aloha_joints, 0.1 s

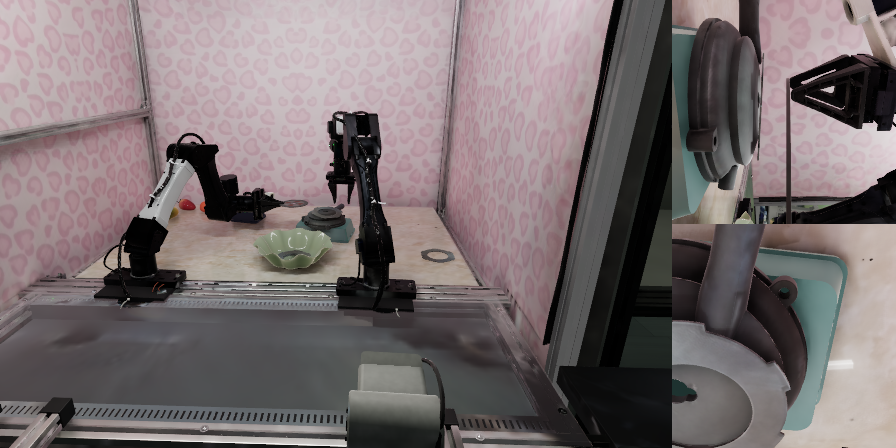R joints 16 126 120 -84 0 17, 411 -185 130, -1 1 -100, -2 -100 -1, 40. L joints -15 137 66 77 74 -96, 415 25 108, 2 -100 2, 2 2 100, 2. Camera -998 -292 536, 94 8 -33, 9 -100 0
[-0.266, 2.394, 1.158, 1.336, 1.286, -1.678, 0.02, 0.283, 2.207, 2.099, -1.459, -0.002, 0.297, 0.43]

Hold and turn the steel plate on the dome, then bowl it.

[-0.266, 2.394, 1.158, 1.336, 1.286, -1.678, 0.00, 0.291, 2.204, 2.086, -1.457, 0.001, 0.297, 0.45]
